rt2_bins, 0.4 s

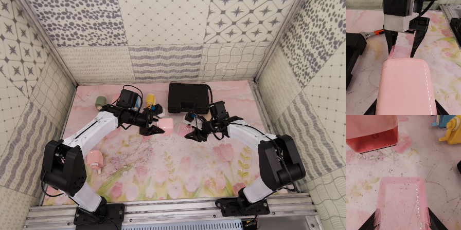R 316 -89 119, 18 76 -63, 97 -26 -3, 54. L 310 36 194, -1 -84 -55, -100 -1 2, 54. Camera -100 9 906, 55 -3 -84, -5 -100 0

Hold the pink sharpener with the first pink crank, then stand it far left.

0 127 130 128 127 129 128 159 128 128 128 128 128 128 155
